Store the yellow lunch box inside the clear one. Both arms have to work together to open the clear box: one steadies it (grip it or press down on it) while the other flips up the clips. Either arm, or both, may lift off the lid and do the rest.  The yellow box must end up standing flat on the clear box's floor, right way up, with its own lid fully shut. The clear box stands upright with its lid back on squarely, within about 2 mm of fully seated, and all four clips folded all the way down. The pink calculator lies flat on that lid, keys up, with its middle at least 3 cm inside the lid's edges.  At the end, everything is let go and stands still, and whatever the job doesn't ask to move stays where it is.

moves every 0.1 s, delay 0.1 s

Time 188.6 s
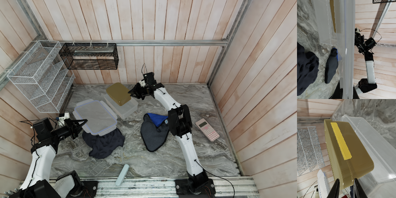C551 R467689413417551523548586481020 L416673352568525569517403518008

R500523498496500496490
R499523498496500496490
R500522497496500496490
R499522496496500496490
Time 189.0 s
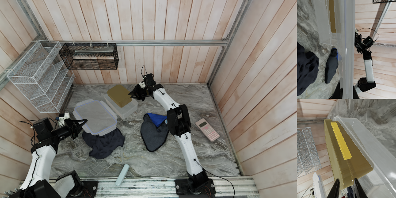C551 R467693413419554522550584480020 L416673352568525569517403518008

R499521496496500496490
R498519496496500496490
R498517496496500497490
R497516494495499498490
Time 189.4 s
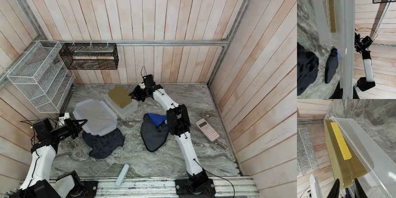C551 R467695414419555522551583480020 L416673352568525569517403518008

R496514491494498499490
R496514491494498499490
R497514490494498498490
R497514490494498498490
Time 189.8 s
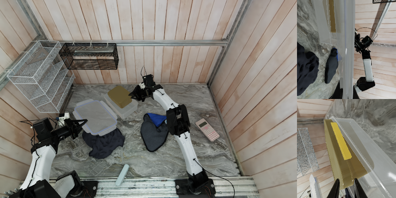C551 R467696414419555522551584480020 L416673352568525569517403518008

R497514490494498498490
R497514491494499499490
R497514491494499499490
R497514491494499499490
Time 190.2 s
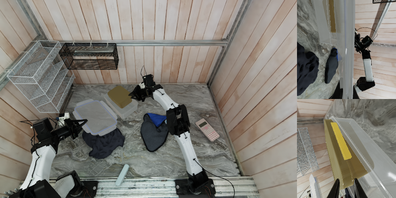C551 R467696414419555522551583480020 L416673352568525569517403518008

R497514491494499499490
R498512492495499499490
R499512493495500498490
R499512493495500498490
R499512494495500498490
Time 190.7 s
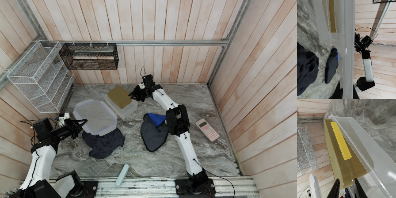C551 R466696413419555521551583480020 L416673352568525569517403518008

R500511494496500498490
R501510496496500499490
R502508498497501499490
R504507499497501498490
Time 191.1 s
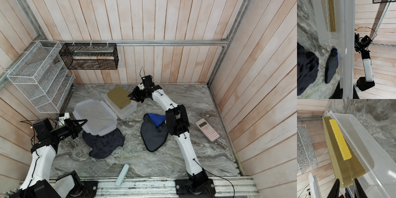C551 R465697412418555519551584480020 L416673352568525569517403518008

R504507500498501498490
R504506500498502498490
R504506500498502498490
R504506500498502498490
R504505500498501498490
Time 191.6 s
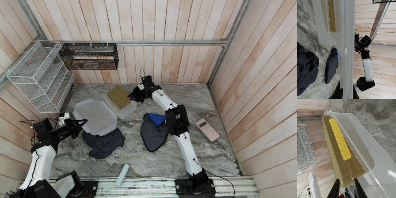C551 R465697412418554518551584480020 L416673352568525569517403518008

R504505500498501498490
R503504500498501498490
R503504500498501498490
R503504500
R503504500
R503504501
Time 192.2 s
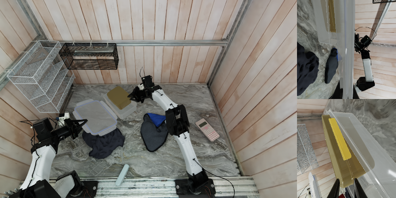C551 R465697412418555518551583479020 L416673352568525569517403518008

R503504501
R503504501
R503504501
R502504501
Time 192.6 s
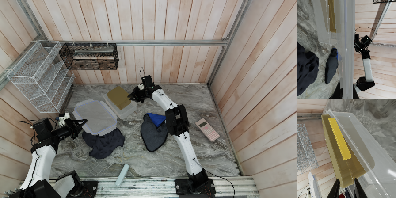C551 R465697411418555517551583479020 L416673352568525569517403518008

R501497500
R499490499500500500490
R499487499
R498485500
R497486498500498502490
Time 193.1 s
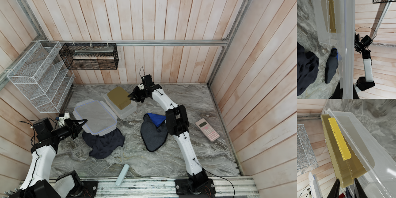C551 R466696411419556517553582477020 L416673352568525569517403518008

R496488495500496502490
R496489494500496503490
R495487496502496504490
R495487497502497504490
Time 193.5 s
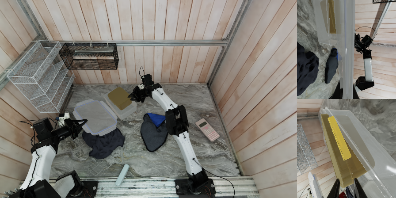C551 R466696410420558515554581475020 L416673352568525569517403518008

R495487497502497504490
R495487497502497504490
R495487497502497504490
R496488498502497504490
R496488498503497504490
R496488499503497503490
R496488500503498503490
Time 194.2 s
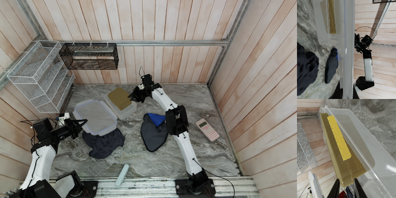C551 R466696410420558514554580475020 L416673352568525569517403518008

R497489500503498503490
R497489502504499503490
R497489502504499503490
R497489502504499503490
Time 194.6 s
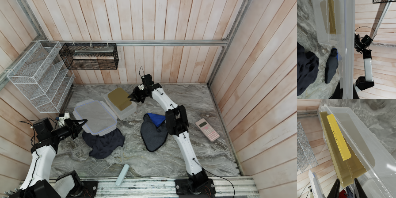C551 R466696409419558512554580475020 L416673352568525569517403518008

R497489503504499502490
R497489503504499502490
R498490502504499502490
R498490502504499502490
R498491502503499502490
R498491502503499502490
R498491502503500502490
R498491502503500501490
R499492503503500501490
R499492503503500501490
R499492502503500501490
R499492502503500501490
R499492502503500501490
R499492502503500501490
R499492502503500501490
R499493502
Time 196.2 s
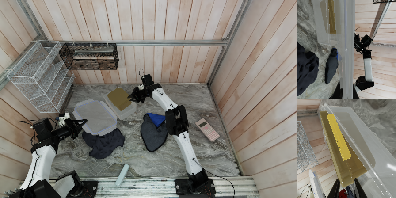C551 R465696409419557512553581475019 L416673352568525569517403518008

R499494502
R499496501
hold
hold
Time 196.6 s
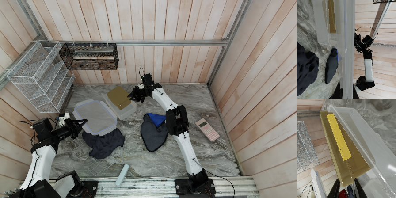C551 R465694409418556513552582477019 L416673352568525569517403518008

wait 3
R501498500
R501495500
R499494498500499500490
R498494496500498500490
R497494494500496500490
R496496492499496500490
R497499493498496500490
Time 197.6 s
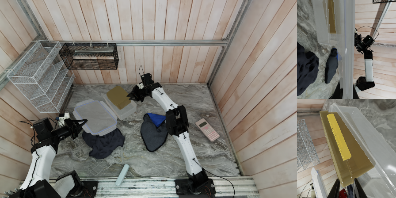C551 R464692409418556513552582479019 L416673352568525569517403518008

R498504494497497500490
R499506495497498500490
R500508497497499500490
R500509497497499499490
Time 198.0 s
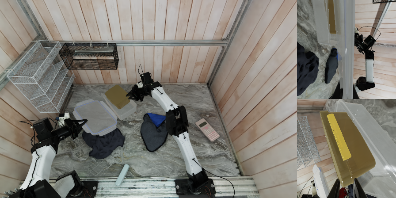C551 R464690408417555512552583481019 L416673352568525569517403518008

R500509497497499499490
R500509497497499499490
R500508498
R500508499
R500507500
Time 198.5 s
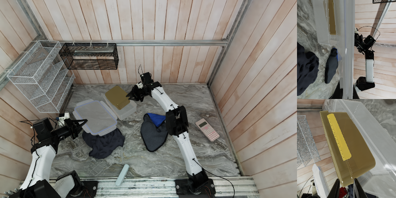C551 R464691407417555510553583480019 L416673352568525569517403518008

R500506501
R500506501
R500506501
R500507501
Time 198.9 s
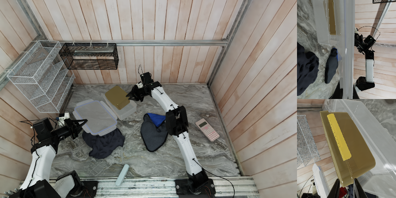C551 R464691407417555510553583480019 L416673352568525569517403518008

R500506501
R500503501
hold
R500497500
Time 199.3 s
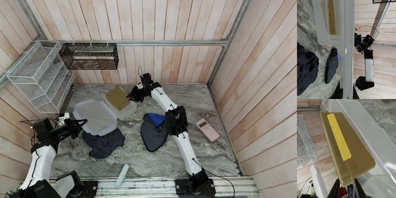C551 R464693407418556509553582479019 L416673352568525569517403518008

R500497500
hold
R500498500
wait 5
R500503500
R500507500
R500507500
R500507500
R500504501
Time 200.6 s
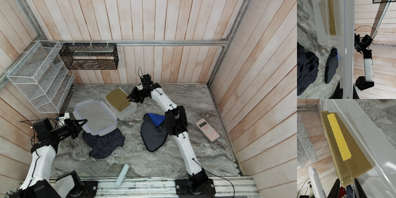C551 R464696407418556509554581478019 L416673352568525569517403518008

R500505501
R500504501
R500504501
R501505500
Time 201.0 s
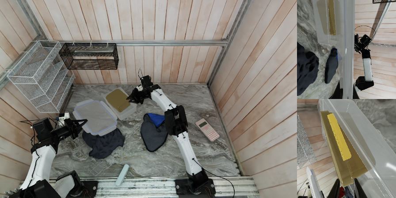C551 R463698407417556509553582479019 L416673352568525569517403518008

R502504500
R503502499
R503502499
R503502499
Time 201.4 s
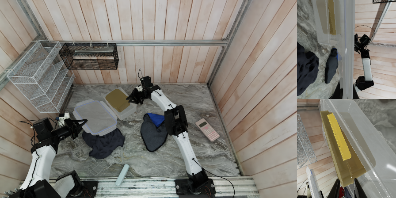C551 R463699407416554509552583480019 L416673352568525569517403518008

R503502499
R503501499
R503501499
R503501499
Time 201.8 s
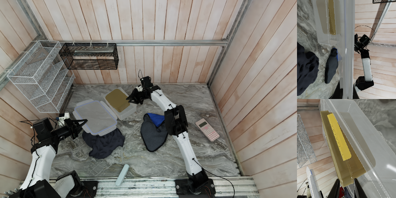C551 R463699407416554509552583480019 L416673352568525569517403518008

R503501499
R503501499
R502502499
R502502499
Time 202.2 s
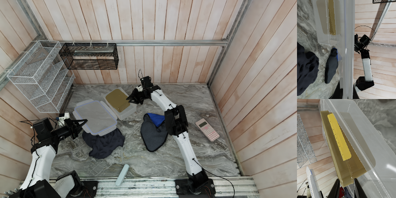C551 R463698407417555509552583480019 L416673352568525569517403518008

R501502499
R501502500
R501502500
R501502500
R501502500
R501502500
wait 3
R500504501
R500507501
R500507500500500500517
R500507500499500500517
R500507500499500500515
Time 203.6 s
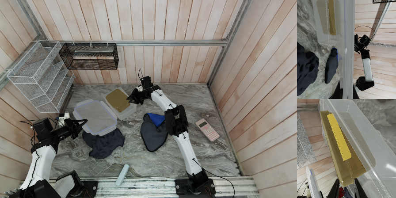C551 R464699407418556509553582479027 L416673352568525569517403518008

R498500502
R498499502
R498500502
R512494502500501501500
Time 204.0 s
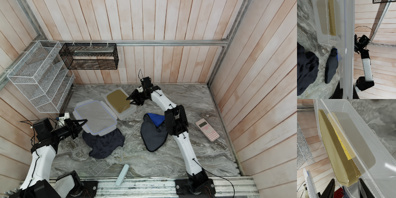C551 R464700406418557509554581478034 L416673352568525569517403518008

R526489503499502501500
R524489502
R527482503
R527478503
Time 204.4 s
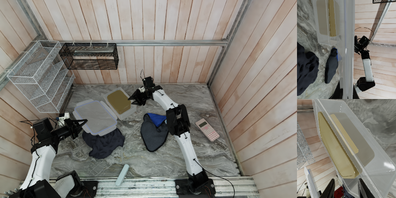C551 R468699406418557509554581476035 L416673352568525569517403518008

R522482512503501507494
R518485524506502513494
R513486536510503520488
R508484543513504523491
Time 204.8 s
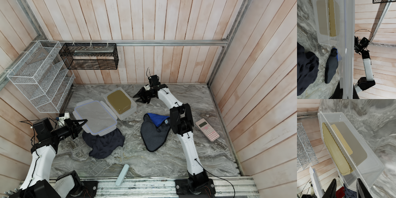C551 R476698411417554513550583474028 L416673352568525569517403518008

R502486534511502520495
R498488532511501519491
R496493528509500518491
R498497527509500517495
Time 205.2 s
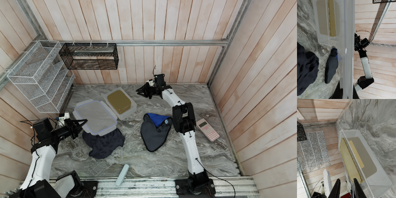C551 R478692421410537523533593482015 L416673352568525569517403518008

R498498521507500514500
R501495520507500512494
R501492518508500511494
R500493517508499510500
